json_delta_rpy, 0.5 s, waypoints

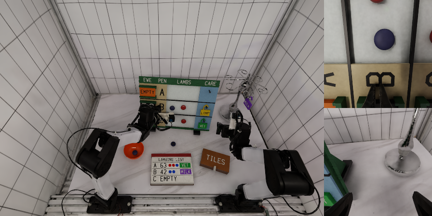R 385 -317 111, 91 -4 -41, -6 -100 -4, 94. L 456 75 182, 89 -34 -30, -31 2 -95, 5. Camera -142 57 885, 65 0 -76, 0 -100 -1

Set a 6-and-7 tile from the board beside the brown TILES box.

{"right": {"position": {"x": 0.0, "y": 0.0, "z": 0.1}}, "left": {"position": {"x": -0.9, "y": 36.8, "z": -1.0}, "rotation": {"roll": 0.1, "pitch": 0.1, "yaw": 0.1}}}
